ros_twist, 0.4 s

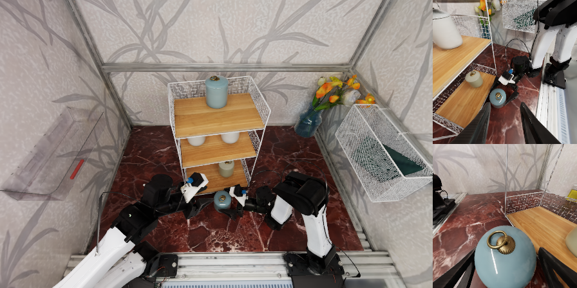R 240 23 58, 26 94 -19, 96 -27 -1, 94. L 174 93 255, 41 -81 -41, -89 -46 2, 48. Camera -118 66 880, 63 -1 -77, -1 -100 1

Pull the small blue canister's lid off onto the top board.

right_twist: {linear: {x: 0.000, y: 0.000, z: -0.001}, angular: {x: 0.00, y: 0.00, z: 0.00}}
right_gripper: {position: 0.095}
left_twist: {linear: {x: 0.000, y: 0.000, z: 0.000}, angular: {x: 0.00, y: 0.00, z: 0.00}}
left_gripper: {position: 0.048}
